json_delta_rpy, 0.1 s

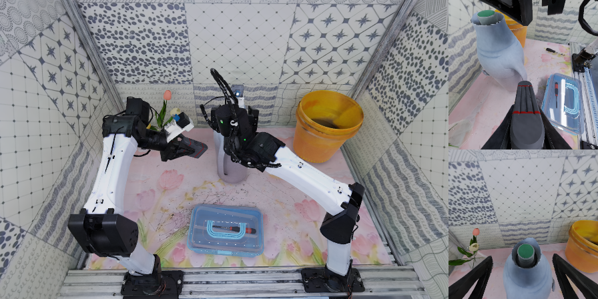R 411 28 422, 98 -4 -17, -5 -100 -3, 86. L 329 173 330, 24 -78 -58, -96 -29 -1, 26. Camera -133 69 885, 63 -1 -77, -1 -100 0

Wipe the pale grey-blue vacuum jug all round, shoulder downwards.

{"right": {"position": {"x": 2.9, "y": 0.6, "z": -0.5}, "rotation": {"roll": -0.1, "pitch": 0.2, "yaw": -0.6}, "grip": 1.00}, "left": {"grip": 0.14}}
